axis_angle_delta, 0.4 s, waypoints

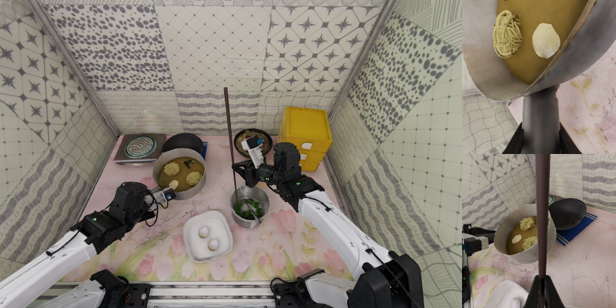R 336 -79 262, 46 81 -35, 75 -57 -34, 6. L 282 231 157, 75 4 -66, -61 -33 -72, 30. Camera -46 -58 800, 63 -1 -78, 0 -100 1

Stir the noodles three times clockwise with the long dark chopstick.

right position: 1.8 5.9 4.1; rotation: 0.34 -0.71 0.61 20.0; gripper: 0.0
left position: 2.6 -1.8 -3.7; rotation: -0.30 -0.86 0.42 8.2; gripper: 0.0
